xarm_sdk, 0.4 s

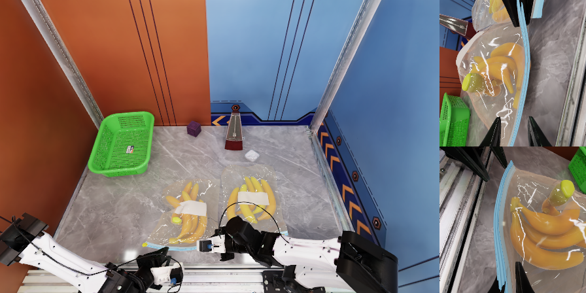R 113 -18 77, 19 80 -57, 93 4 37, 9. L 72 118 89, 75 -41 -52, -62 -19 -76, 30. Camera -132 -63 880, 65 0 -76, 0 -100 0
right.set_servo_cartesian([113.0, -17.7, 76.5, 147.3, -47.2, 117.5])
right.set_gripper_position(81)
left.set_servo_cartesian([71.9, 118.5, 88.6, -124.3, -23.5, -103.4])
left.set_gripper_position(271)

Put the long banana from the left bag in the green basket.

right.set_servo_cartesian([108.3, -15.4, 106.5, 178.0, -55.7, 93.7])
right.set_gripper_position(0)
left.set_servo_cartesian([71.8, 118.5, 88.6, -124.3, -23.5, -103.4])
left.set_gripper_position(273)
